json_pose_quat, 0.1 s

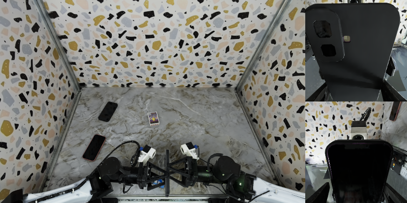R 72 -11 261, 10 99 -3, -2 -3 -100, 84. L 49 11 256, -10 -99 7, 0 7 100, 74. Camera -138 62 889, 65 -1 -76, 0 -100 1
{"right": {"position": [0.072, -0.011, 0.261], "rotation": [0.694, -0.718, 0.041, -0.029], "gripper": 0.084}, "left": {"position": [0.049, 0.011, 0.256], "rotation": [0.729, 0.683, -0.037, -0.036], "gripper": 0.074}}

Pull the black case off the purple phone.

{"right": {"position": [0.072, -0.011, 0.260], "rotation": [0.693, -0.719, 0.041, -0.029], "gripper": 0.080}, "left": {"gripper": 0.055}}
